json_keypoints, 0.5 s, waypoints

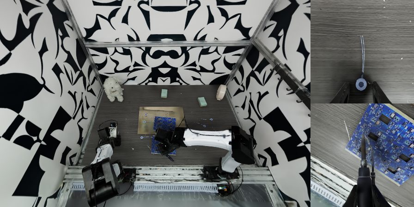R 117 38 89, 3 24 -97, 45 -87 -20, 23. L 234 356 18, 57 -1 -82, -2 -100 0, 33. Camera -131 93 900, 60 -2 -80, -3 -100 0
{"right": {"points": [112.9, 8.9, 205.2, 107.1, 56.8, 93.3, 126.2, 19.8, 84.6]}, "left": {"points": [165.7, 357.6, 116.2, 233.8, 329.9, 17.7, 234.6, 382.7, 17.6]}}

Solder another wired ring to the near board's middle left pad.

{"right": {"points": [113.0, 8.9, 205.2, 112.2, 47.0, 91.0, 121.2, 29.6, 86.9]}, "left": {"points": [166.7, 356.6, 109.3, 235.1, 328.1, 11.3, 236.4, 381.8, 11.2]}}
